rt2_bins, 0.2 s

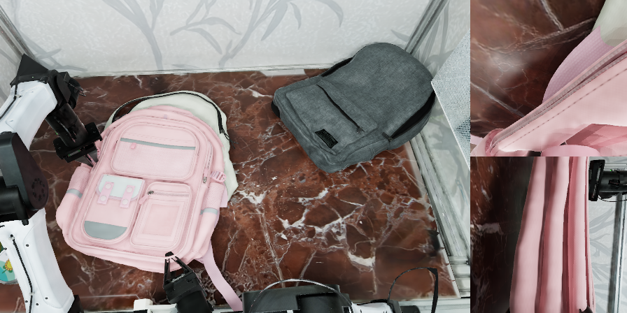R 140 116 65, 89 45 -13, 11 7 99, 41. L 398 336 62, -20 -10 -97, 50 -87 -1, 9. Camera -7 -26 789, 48 0 -87, -4 -100 -2

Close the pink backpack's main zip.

0 128 128 128 128 128 128 253 129 129 127 127 129 128 181
